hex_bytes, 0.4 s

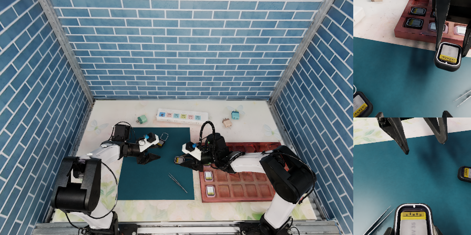R 43 798 403, -90 43 9, 12 4 99, 36. L -81 778 436, 84 51 22, 25 -1 -97, 55. Camera 881, 1 77 64, 100 -2 0

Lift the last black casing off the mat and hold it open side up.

6F67C063F4C67C59A4B007896EE868B4B815614670
